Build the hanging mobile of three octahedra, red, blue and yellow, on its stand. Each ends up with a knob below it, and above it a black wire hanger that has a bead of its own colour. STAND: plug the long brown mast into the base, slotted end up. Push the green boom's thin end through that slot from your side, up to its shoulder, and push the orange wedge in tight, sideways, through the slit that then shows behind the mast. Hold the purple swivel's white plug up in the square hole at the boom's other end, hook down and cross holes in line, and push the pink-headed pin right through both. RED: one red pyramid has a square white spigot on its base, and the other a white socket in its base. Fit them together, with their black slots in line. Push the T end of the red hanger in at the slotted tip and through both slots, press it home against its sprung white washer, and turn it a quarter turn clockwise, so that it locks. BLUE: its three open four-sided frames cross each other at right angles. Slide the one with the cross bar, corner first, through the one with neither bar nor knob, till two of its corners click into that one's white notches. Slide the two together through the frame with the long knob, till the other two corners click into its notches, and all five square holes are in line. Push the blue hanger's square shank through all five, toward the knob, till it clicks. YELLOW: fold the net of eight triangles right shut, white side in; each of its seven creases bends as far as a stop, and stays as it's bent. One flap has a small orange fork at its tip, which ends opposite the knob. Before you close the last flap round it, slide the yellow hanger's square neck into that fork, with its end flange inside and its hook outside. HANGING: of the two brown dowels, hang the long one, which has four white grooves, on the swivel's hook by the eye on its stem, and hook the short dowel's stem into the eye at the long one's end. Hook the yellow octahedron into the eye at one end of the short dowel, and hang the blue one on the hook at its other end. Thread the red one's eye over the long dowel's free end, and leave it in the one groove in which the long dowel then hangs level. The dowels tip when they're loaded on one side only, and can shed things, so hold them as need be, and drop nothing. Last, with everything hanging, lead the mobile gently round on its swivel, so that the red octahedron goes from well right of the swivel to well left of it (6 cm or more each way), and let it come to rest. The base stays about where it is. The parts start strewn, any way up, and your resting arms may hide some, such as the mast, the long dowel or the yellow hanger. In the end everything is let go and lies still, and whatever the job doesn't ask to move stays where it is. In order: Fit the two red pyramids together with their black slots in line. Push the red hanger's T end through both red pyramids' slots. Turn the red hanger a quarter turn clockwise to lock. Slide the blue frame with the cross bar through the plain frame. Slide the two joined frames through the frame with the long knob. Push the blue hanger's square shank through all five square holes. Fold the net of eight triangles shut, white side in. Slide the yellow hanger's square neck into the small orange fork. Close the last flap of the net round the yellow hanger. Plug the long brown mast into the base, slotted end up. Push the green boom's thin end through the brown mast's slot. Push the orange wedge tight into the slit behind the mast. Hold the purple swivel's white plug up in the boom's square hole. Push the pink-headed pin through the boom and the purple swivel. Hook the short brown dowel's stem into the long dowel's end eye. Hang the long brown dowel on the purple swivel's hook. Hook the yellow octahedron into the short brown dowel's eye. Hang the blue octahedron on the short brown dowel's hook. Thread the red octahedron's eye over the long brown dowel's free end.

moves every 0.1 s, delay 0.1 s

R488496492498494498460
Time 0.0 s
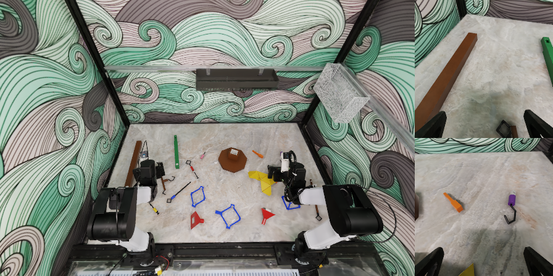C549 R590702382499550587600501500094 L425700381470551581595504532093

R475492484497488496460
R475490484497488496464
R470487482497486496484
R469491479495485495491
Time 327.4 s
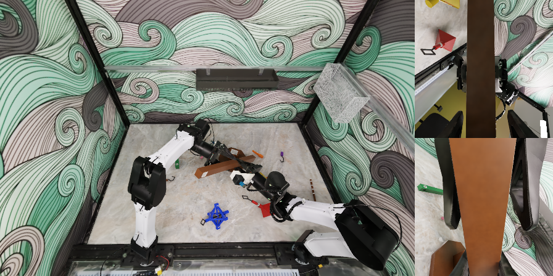C549 R529664363435502576542417538028 L524656354587528460543417536054

R501494499
R501494499
R500494499
R500494499 L493498504
R501495499 L486496508
R500495499 L480495510
R500495499 L475497511
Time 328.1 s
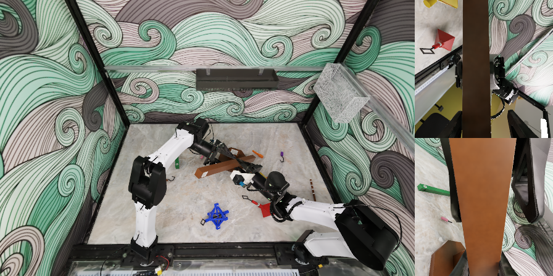C549 R529664363435502576542417537028 L523654355587528460542416535054

R500496499 L477500506
R500498499 L481500502
L488501498
L493502497
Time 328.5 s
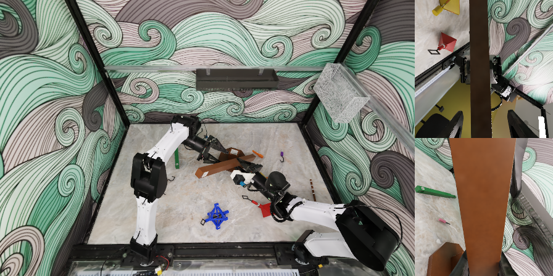C549 R529662363435500576543417536028 L517653359588528461542416534054

L495504497498500502500
R500502500 L497506500
R500502500 L493517508503500507500
R500502500 L489527514507499511500
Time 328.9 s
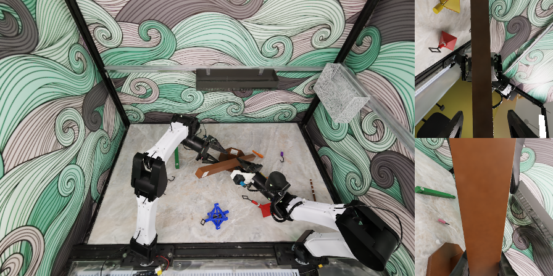C549 R529662363435499576543417536028 L516653359588528461542416534054

R500502500 L484538522511499516500
R500502500 L481545527514499520500
R500502500 L482543525513500519500
R501499505498503503490 L481543527514500520500
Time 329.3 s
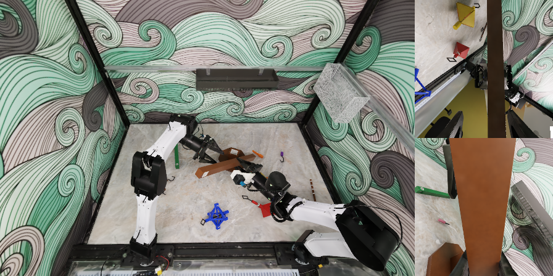C549 R529662363435499576543417536028 L512660364585540464550418529054

R501497510498507507490 L478542529514500520500
R501496512498508508490 L479538528514500519500
R502492517498511511490 L476538530514499520500
R502486520498513514490 L473539531514499521500
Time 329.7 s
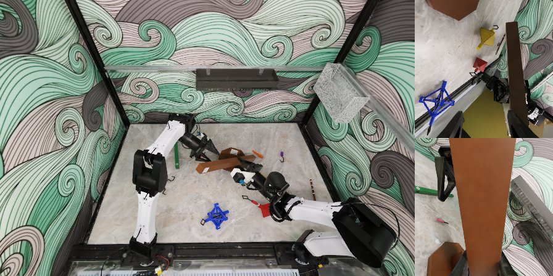C549 R530663365439499579548420536028 L507669371578555470562424520054

R501481520499513515490 L475536530513499519500
R502479521500514517490 L472536533514498520500
R504480522499515517490 L469536534514498521500
R504483521499514516490 L470532533514498520500
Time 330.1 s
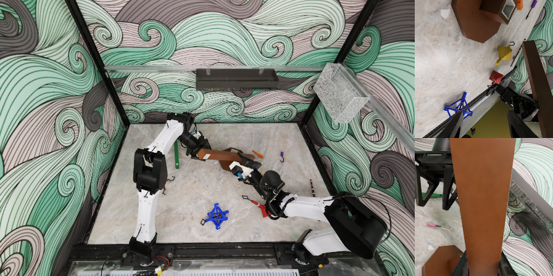C549 R530661370449494586561427531028 L501678378569569477572432514054

R505483521499515516490 L468531535514497521500
R505483521499515517490 L465532536514497521500
R504485520499514515490 L467530535513497520500
R504485520498515516490 L464529537513496521500
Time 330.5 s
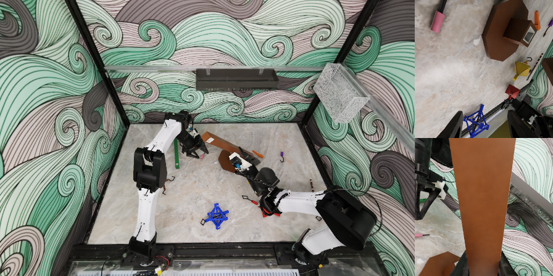C549 R531657376462490592574437524028 L494685386558580487581442509054

R504486520498515516490 L462527538513496522500
R503488519498514515490 L463524536513496521500
R504491519497515515490 L460522537513496522500
R505492519496515515490 L458522537513495523500
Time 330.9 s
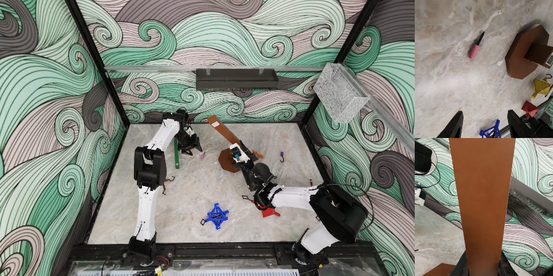C549 R532653382477486596585449513028 L486691394546589496589455507054

R503493518496514513490 L460520536513495522500
R503496519495514513490 L457519536513495522500
R503500520494514512490 L454517538513494523500
R501504519494513510490 L456514537512494522500
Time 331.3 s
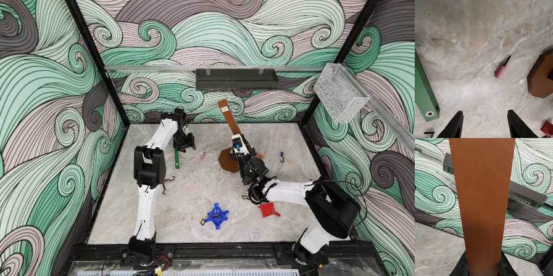C549 R534647387492484598593464501028 L476696402531595506595469506054

R501504519493514510490 L454512537512493522500
R501503519493514511490 L452511536513493523500
R500503517493513510490 L455509533512493522500
R502503520492514511490 L457507531511494521500
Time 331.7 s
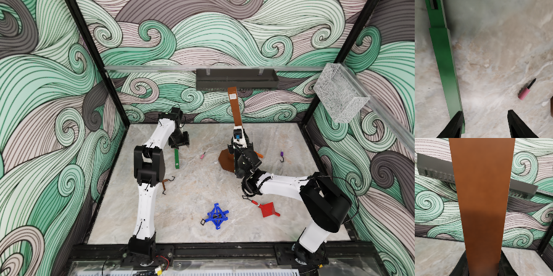C549 R535644393508486599597478489028 L466699410516598515598483509054

R504505523491516513490 L460505529511494520500
R503505526491518514490 L469503523509495516500
R504507526490519514490 L477501518507496512500
R504520520490515509490 L483501514505497509500
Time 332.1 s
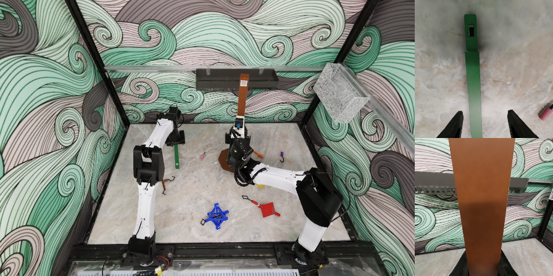C549 R535639399524490597597496475028 L459701415504598521599494512054

R506531514490512505490 L486501512505497508500
R506541508490508499490 L487501511504497507500
R504540506491506496490 L487501510504497507500
R502533504493504496490 L488501508503498506500
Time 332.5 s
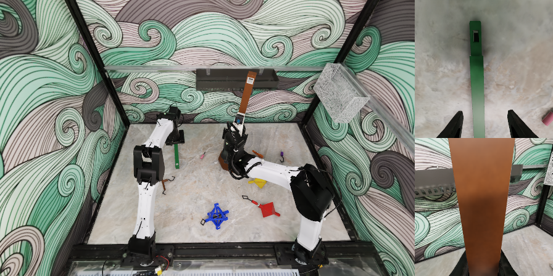C549 R536643403534497594594506467028 L457701417501597523599496512054

R502528503494503495490 L491500506503498505500
R502527502494502495490 L494499504502499503500
R502528502494502494490 L498499502
R502527502495502495490
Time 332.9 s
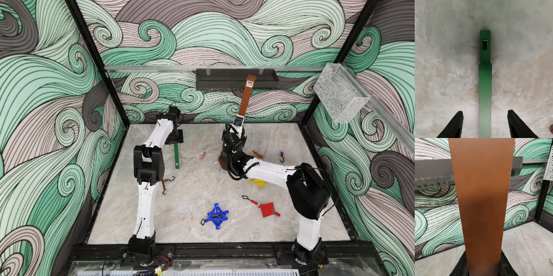C549 R536647403535498594594506465028 L455701418496597525599501514054

R502527502495502495490
R502525502495502495490
R502522502495502495490
R502519502495502495490
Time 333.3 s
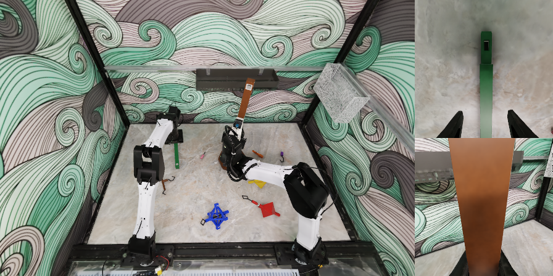C549 R536650403535499594594506465028 L455701419495597526599501514054

R502517502495502495490
R502517501495502494490
R502518501495502494490
R502518501495502494490
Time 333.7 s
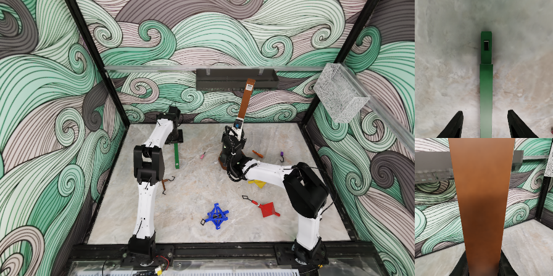C549 R536650403535499594594507465028 L455701419495597526599501514054

R502517502495502494490
R502511501496501495490
R502504500497501497490
R502501500
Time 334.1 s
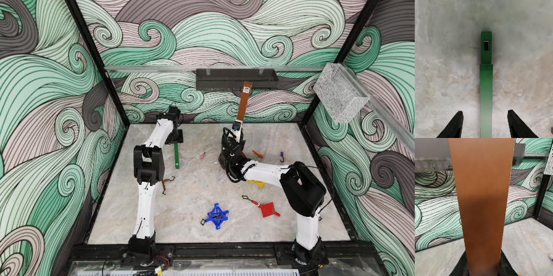C549 R536654404536500593593502464028 L455701419495597526599501514054

hold
hold
R500497500
R500496500
